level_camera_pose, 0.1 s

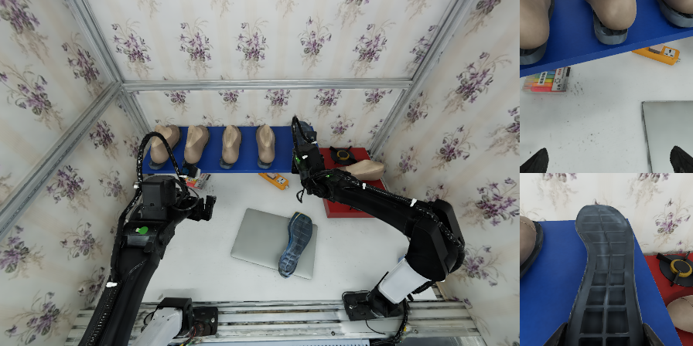R 171 542 540, 11 39 92, 99 -4 -11, 54. L -181 534 357, 22 59 78, 96 -1 -27, 94. Camera 789, 1 76 65, 100 -1 0
R543636385511539592599496489054 L455633339522559578596499473094

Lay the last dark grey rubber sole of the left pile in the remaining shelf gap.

R541642387508537592600499492013 L455633339522559577596499473094
